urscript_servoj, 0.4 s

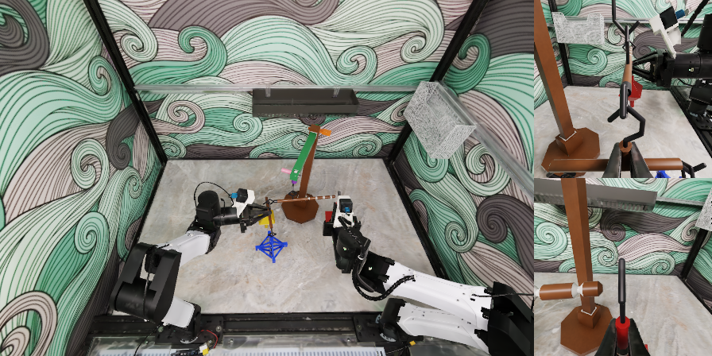R joints 53 62 29 24 57 2, 291 -152 247, 99 -8 -7, -7 -99 9, 10. L joints -15 85 35 48 68 1, 286 67 228, 13 -99 -1, -99 -13 0, 10. Camera -135 75 876, 65 -1 -76, -1 -100 1
servoj([0.9193, 1.0770, 0.5123, 0.4132, 0.9898, 0.0381]) # right
rq_move(228) # right
servoj([-0.2555, 1.4836, 0.6106, 0.8406, 1.1795, 0.0240]) # left
rq_move(227) # left

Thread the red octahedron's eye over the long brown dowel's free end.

servoj([0.9332, 1.0929, 0.4991, 0.4642, 0.9808, 0.0221]) # right
rq_move(255) # right
rq_move(255) # left
